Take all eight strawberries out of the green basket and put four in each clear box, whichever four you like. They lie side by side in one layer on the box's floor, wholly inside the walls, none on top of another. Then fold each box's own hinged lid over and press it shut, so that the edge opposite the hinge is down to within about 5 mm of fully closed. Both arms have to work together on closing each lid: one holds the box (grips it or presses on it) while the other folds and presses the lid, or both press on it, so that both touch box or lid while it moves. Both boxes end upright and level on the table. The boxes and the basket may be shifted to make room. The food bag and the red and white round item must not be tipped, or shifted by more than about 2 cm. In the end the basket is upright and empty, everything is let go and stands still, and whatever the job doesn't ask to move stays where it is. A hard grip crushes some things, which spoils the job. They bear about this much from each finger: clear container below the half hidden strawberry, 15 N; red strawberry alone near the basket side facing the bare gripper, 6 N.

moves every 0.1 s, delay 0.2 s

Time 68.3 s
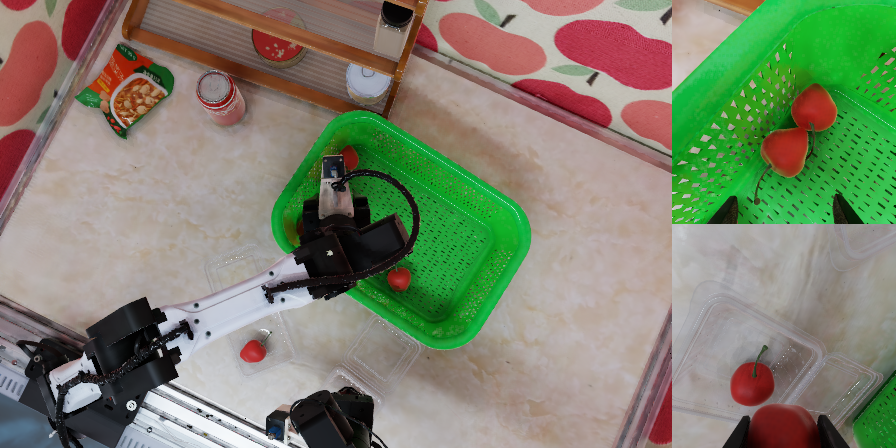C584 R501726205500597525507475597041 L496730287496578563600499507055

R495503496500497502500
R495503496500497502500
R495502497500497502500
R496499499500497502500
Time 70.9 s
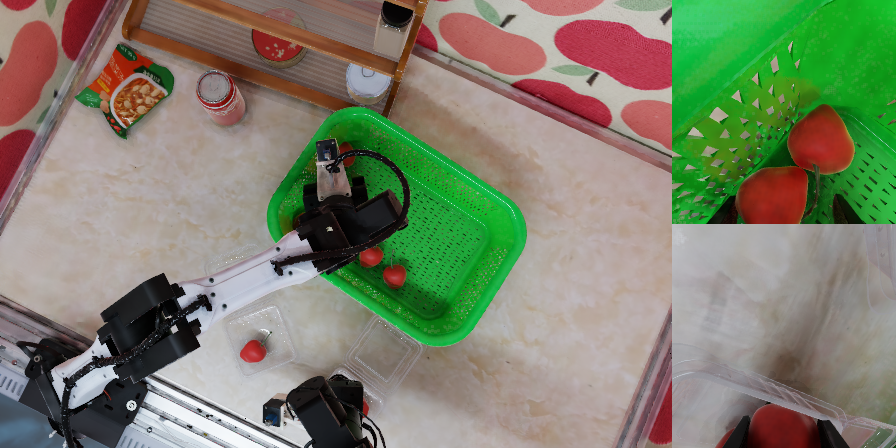C584 R497739207496597525504475597041 L495739296496577564599492515051

R501504502 L499504497
R502504501 L499503497
R502505500 L499503497
R502504500499501499507 L499503497
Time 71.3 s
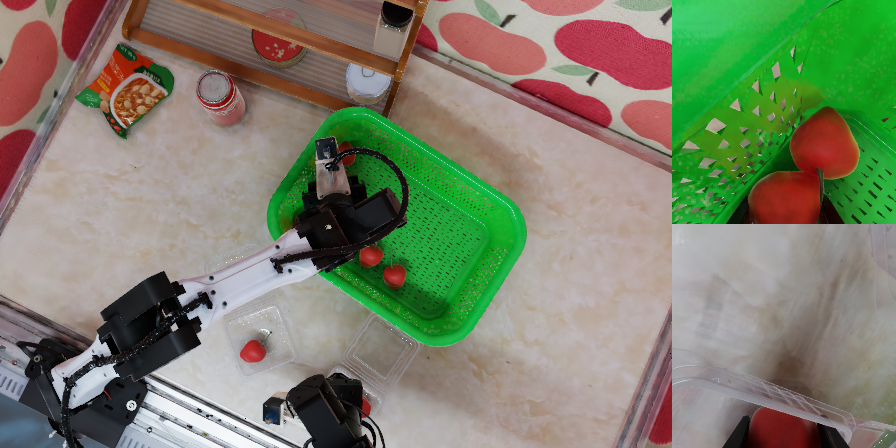C584 R497740207496597526504474597041 L495740296496577564599493515038

R502503500499501499507 L499503496
R502487497500501500505 L500492487497502501500
R502473494501501501500 L500482478496504500500
R507460499506504505508 L500471470493510499500
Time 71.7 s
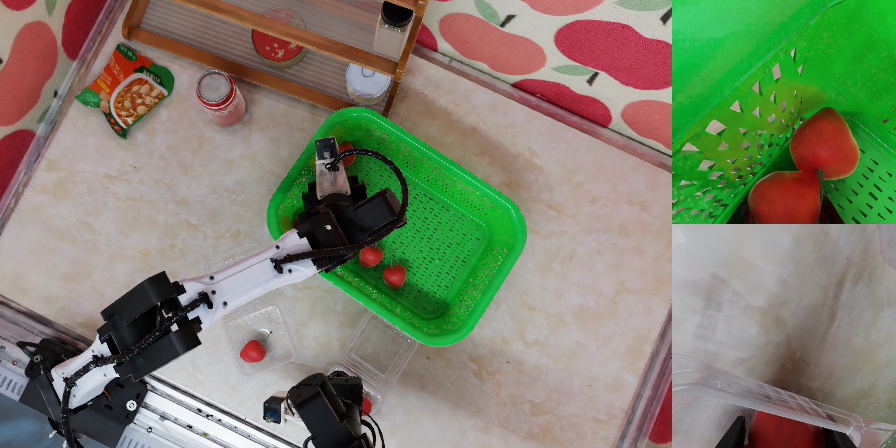C584 R497741207496597525504475597047 L495740297496576564599493515038

R510451507511506509508 L499460464490515499500
R517454516513507512500 L501450463490519497500
R521461520513506513500 L505441467492521494500
R524469522511505513500 L503439469493521493500
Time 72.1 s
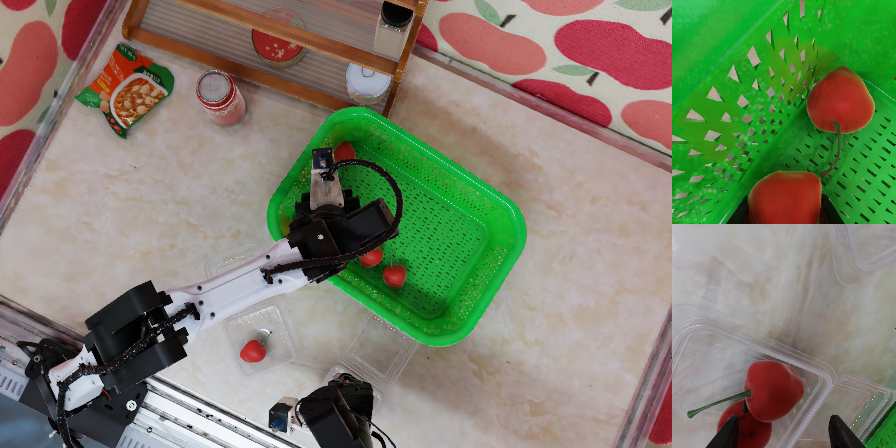C584 R501732208493595532510469595055 L492738289499582557600497507038

R524474522510502513500 L503442468493522494500
R523476524509501513500 L500447466493523495500
R522476526509499513500 L498450464493523495500
R518473531508498513500 L495453462493523495500
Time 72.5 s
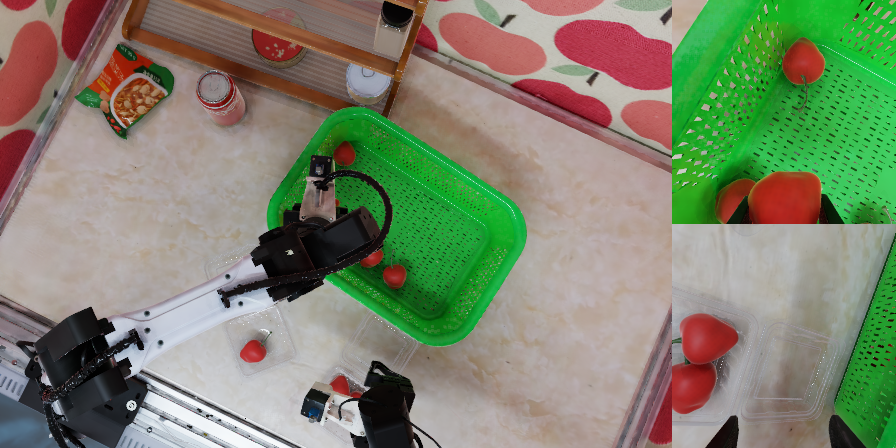C584 R512723214487590542526462589055 L492725279513588546599492488038

R515469537507498513500 L495453461493523495500
R510469542504498513500 L492458458493523495500
R507471542501498513500 L490463456492524496500
R501475541497499512500 L485476455492524496500
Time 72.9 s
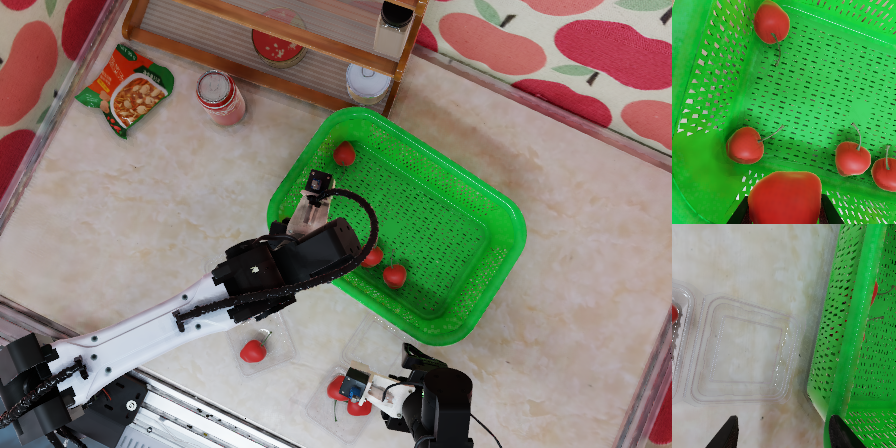C584 R522719223480586546536463585055 L489715269524591533594487468038

R497478541493500511500 L483486457492523496500
R492483540489500510500 L482497460491523496500
R490487539486502510500 L485501463491524495500
R488493536482503508500 L487503465492522494500
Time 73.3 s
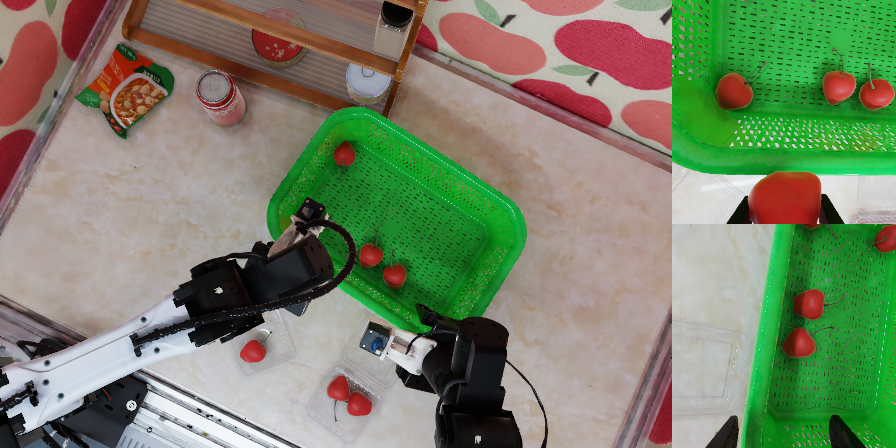C584 R525713238473586544541469586055 L482714255529595516585482451038

R485498533479503507500 L490502466493520494500
R483508528478501503500 L492501469495513494500
R480515520478499501500 L495500472497508495500
R483515505482499500500 L500495480500504495500
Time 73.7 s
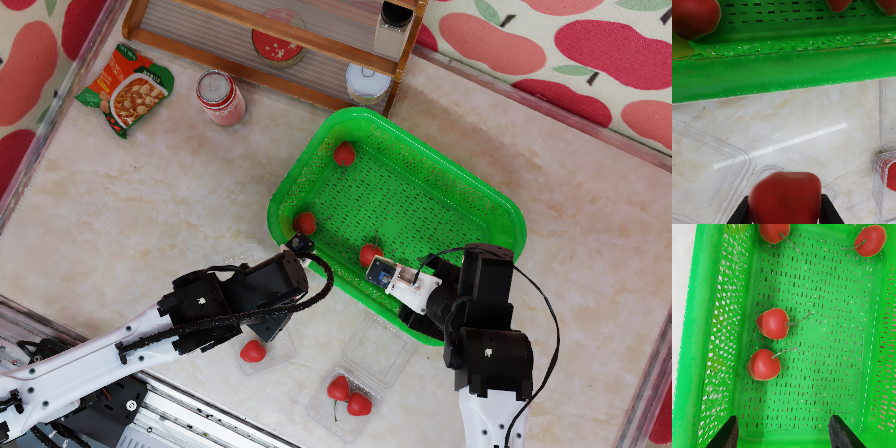C584 R525712255469589533545483588055 L474721243526596497575478438038

R487516497483499498500 L502493483501503495500
R490515494485499497500 L503492487501501495500
R490514498487499497500 L501493488501500496500
R490516498488499497500 L502493490501499496500
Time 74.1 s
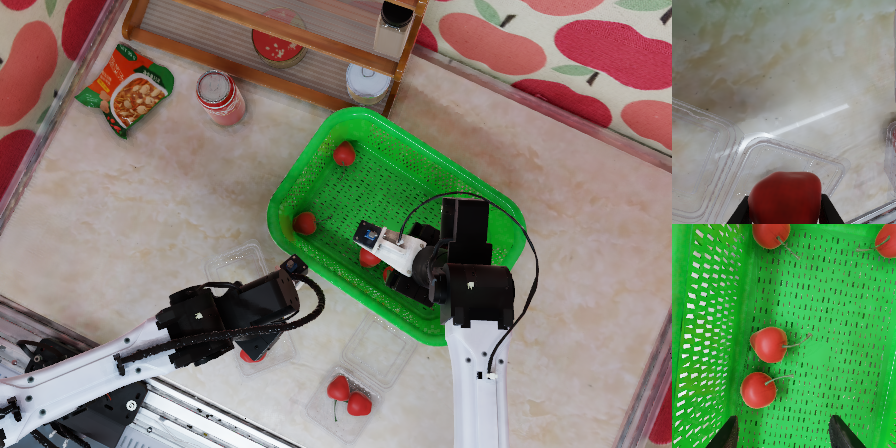C584 R521718262469593518544498590055 L469726235523597491571477434038

R492511494491499498500 L506489495502498495500
R493507494492499498500 L506488496502498495500
R493504494493499498500 L507487497502498495500
R492505496494499498500 L505489496502498495500
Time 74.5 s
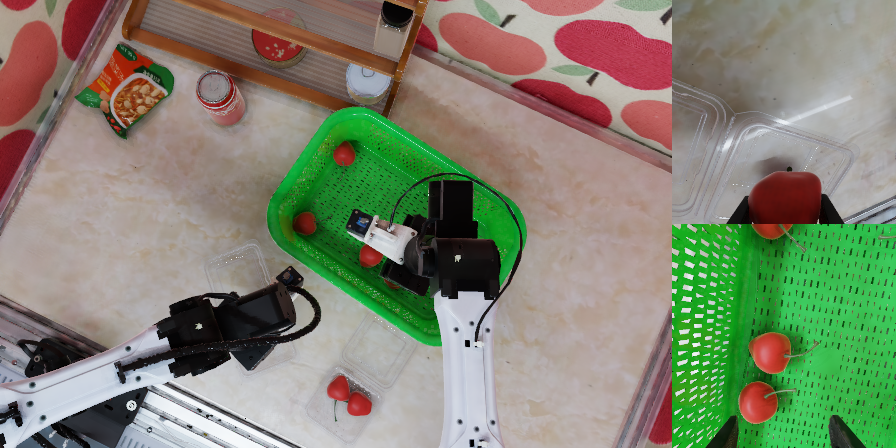C584 R519723263471595509544505590055 L467729231520597489571478433038

R492508495493499498500 L504489496502498496500
R492508494493499498500 L504489496502498496500
R492507496493499498500 L505489497502498495500
R493505495495499499500 L505489499502498495500
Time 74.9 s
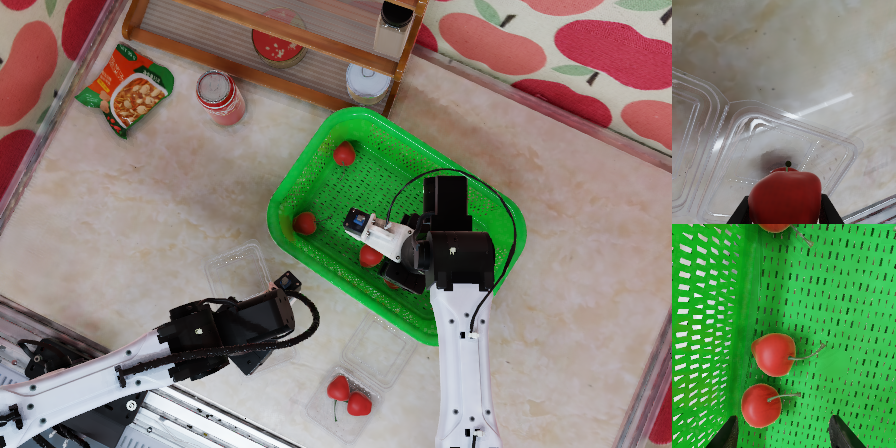C584 R519725263472596505544508590055 L466730229519598488572478434038

R493502495496499499500 L507487501502498495500
R494500494496499499500 L509485502502499494500
R494500494496499499500 L510485502503499494500
R494500495497499499500 L510485502503499494500
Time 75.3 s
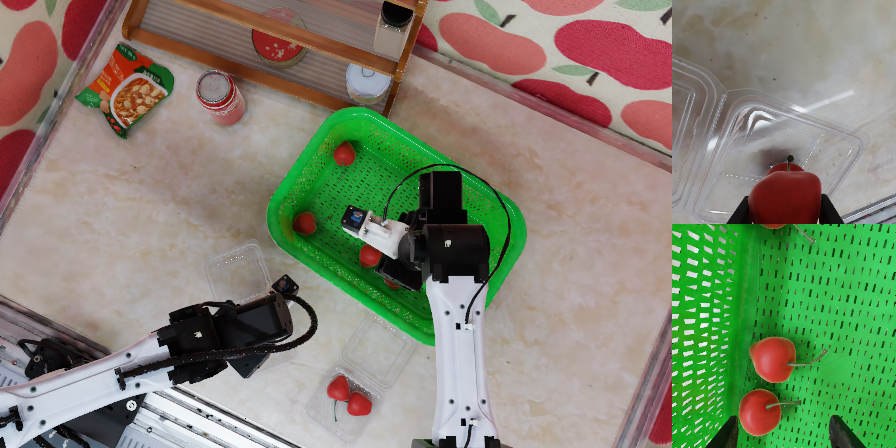C584 R518727263472596503544510589055 L464731228518598488572479434038

R494500495497499499500 L510485502503499494500
R495499496 L509486503502499495500
R497500497 L508489504502499496500
L507493503502499497500
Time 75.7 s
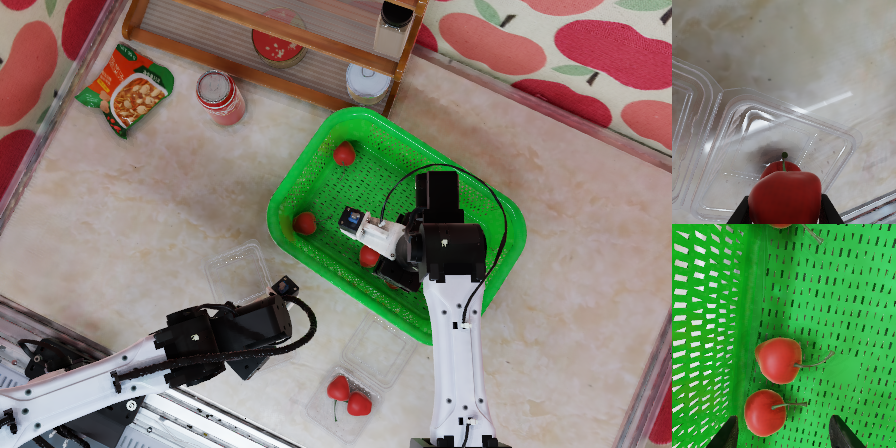C584 R517727262473596501543511590055 L465730228520597488572478434038

L504496503
L502497501
L501498501
hold
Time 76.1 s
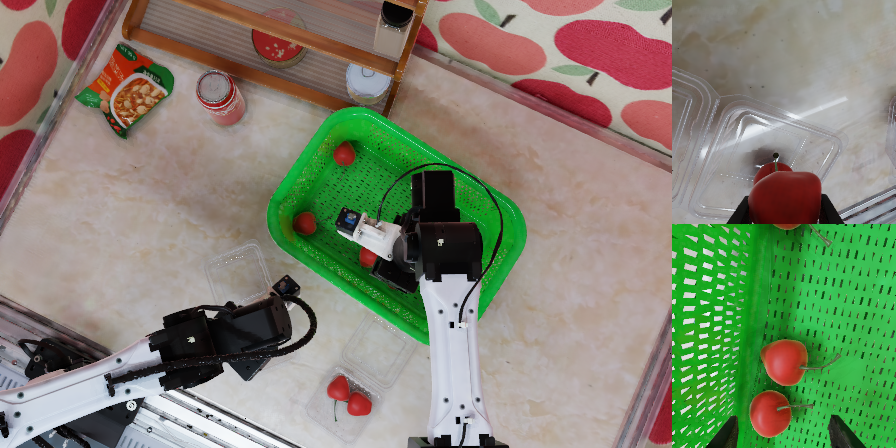C584 R517727261473596500543512589055 L467728228523597489571476434038

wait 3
R494511502501499501500 L500500500
R487521503501498501500 L501501500
R484529503
R482530505
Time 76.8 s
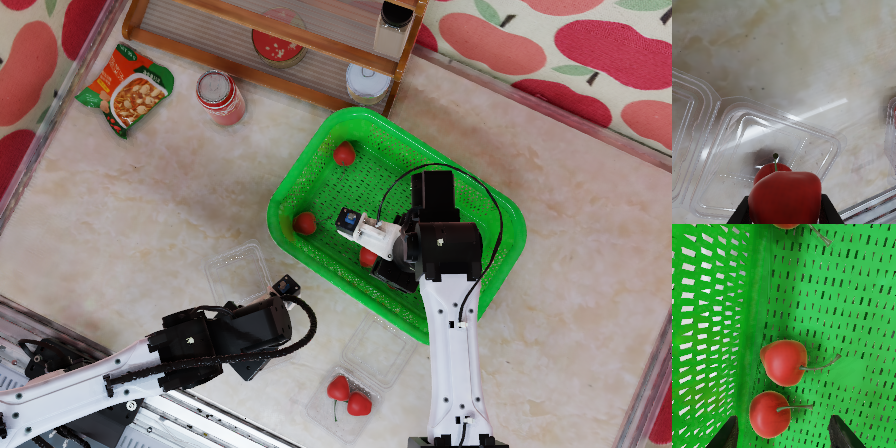C584 R516728261473596499543512589055 L467727228523597490571476434038

R485528506503499501500 L503510496
R489526507503500501500 L506519491499501500500
R494517506503500501500 L507526491
R496509507503500501500 L503535492
